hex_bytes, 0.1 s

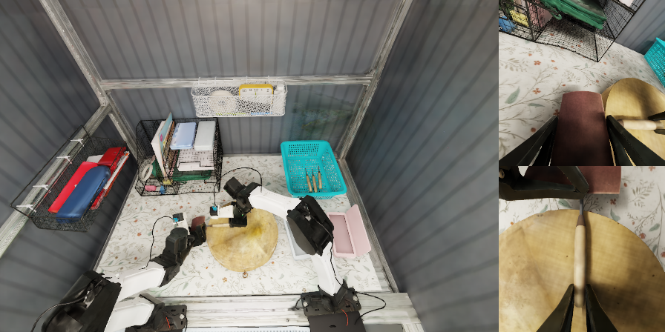R -99 837 398, -40 91 -8, -6 6 100, 14. L -252 838 384, 11 51 85, 94 -32 7, 66. Camera 899, -2 76 65, 100 3 0

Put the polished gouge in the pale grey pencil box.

800800800800800800FFF8477FA87383480F7EB711
